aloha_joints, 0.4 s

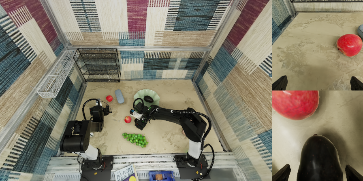R joints 50 110 74 -38 -2 -7, 258 15 34, 14 23 -96, 84 -54 -1, 83. L joints -1 90 23 41 -13 0, 384 342 71, 87 23 -43, 21 -97 -10, 93. Camera -113 59 882, 63 -1 -77, -2 -100 0
[-0.010, 1.563, 0.398, 0.723, -0.234, 0.002, 1.00, 0.881, 1.917, 1.297, -0.668, -0.031, -0.119, 0.90]

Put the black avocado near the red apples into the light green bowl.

[-0.010, 1.563, 0.398, 0.723, -0.234, 0.002, 1.00, 0.879, 1.930, 1.308, -0.663, -0.026, -0.121, 0.48]
